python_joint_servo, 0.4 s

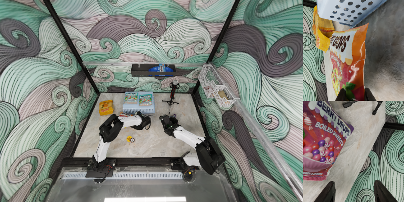R joints 32 77 38 -19 46 -39, 308 -253 117, 70 -41 -58, 49 -31 81, 48. L joints -48 123 81 -66 -56 -34, 328 147 71, 51 67 -54, -14 -55 -82, 19. Camera -118 -49 894, 64 -1 -77, -1 -100 1
right.servo_j([0.559, 1.336, 0.655, -0.328, 0.801, -0.689])
right.gripper.move(0.048)
left.servo_j([-0.846, 2.144, 1.415, -1.147, -0.975, -0.590])
left.gripper.move(0.019)

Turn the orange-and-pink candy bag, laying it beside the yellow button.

right.servo_j([0.559, 1.336, 0.655, -0.331, 0.801, -0.688])
left.servo_j([-0.797, 2.330, 1.621, -1.498, -0.900, -0.890])
left.gripper.move(0.000)
